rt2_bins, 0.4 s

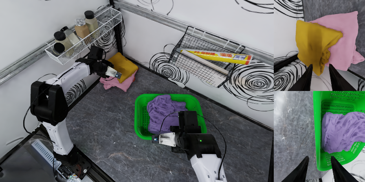R 353 -70 151, 22 14 -96, 81 53 27, 57. L 510 452 138, 62 4 -79, -78 -4 -62, 44. Camera 148 5 766, 44 30 -85, 56 -83 0

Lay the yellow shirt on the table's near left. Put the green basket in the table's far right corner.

0 133 130 94 126 132 129 100 135 131 107 128 128 127 136
